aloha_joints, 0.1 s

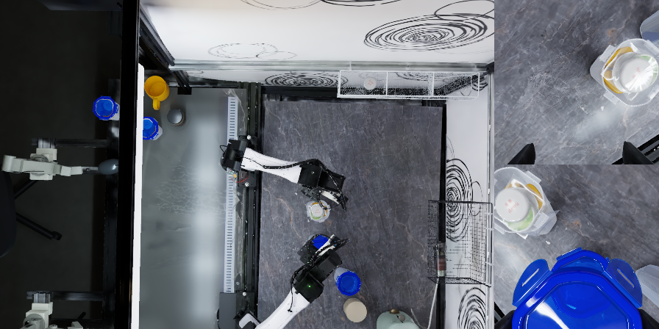R joints 48 97 96 -66 -1 -4, 262 -10 223, 24 31 -92, 79 -61 0, 86. L joints -14 77 77 -73 7 19, 260 216 214, 24 -19 -95, -57 -82 2, 70. Camera 23 256 2016, -1 2 -100, 100 2 -1
[-0.248, 1.335, 1.337, -1.278, 0.117, 0.331, 0.74, 0.836, 1.694, 1.684, -1.157, -0.024, -0.076, 0.91]

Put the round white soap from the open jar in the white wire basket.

[-0.392, 1.333, 1.302, -1.214, 0.042, 0.139, 0.63, 0.764, 1.598, 1.617, -1.170, -0.028, -0.074, 0.84]
